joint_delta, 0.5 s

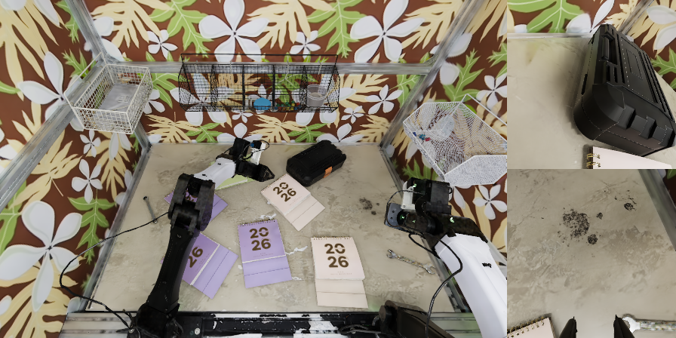R joints -12 61 49 -43 5 7, 274 -371 165, 52 -20 -83, -35 -94 0, 29. L joints -20 148 119 -23 43 1, 527 -7 39, 17 -79 -59, -65 -54 53, 34. Camera -45 62 795, 63 0 -78, 0 -100 0

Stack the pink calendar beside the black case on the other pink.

R500500500507501502501 L498511498509496509501
